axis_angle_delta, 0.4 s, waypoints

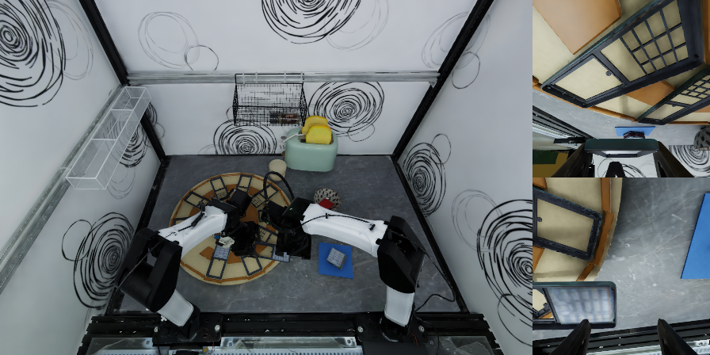R 198 -18 102, -3 -3 -100, -16 -99 3, 62. L 228 103 89, -8 -47 -88, 99 -17 0, 53. Camera -123 66 885, 64 0 -77, 0 -100 0

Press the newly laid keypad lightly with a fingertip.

right position: 0.6 0.2 -0.9; rotation: 0.83 -0.56 -0.04 1.8; gripper: 6.3
left rotation: -0.77 0.58 0.25 0.1; gripper: 4.2
